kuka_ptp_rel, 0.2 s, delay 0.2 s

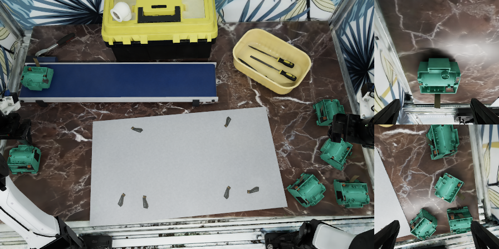R joints -25 77 69 -68 -2 -13, 251 -408 179, 23 -5 -97, -21 -98 0, 93. L joints 30 116 93 -79 -7 27, 281 490 90, -25 0 -97, 2 -100 0, 93. Camera -4 6 871, 39 -1 -92, -2 -100 0

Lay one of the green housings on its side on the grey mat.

L: PTP_REL {A1 -0.01, A2 0.01, A3 -0.05, A4 -0.09, A5 0.00, A6 -0.01}
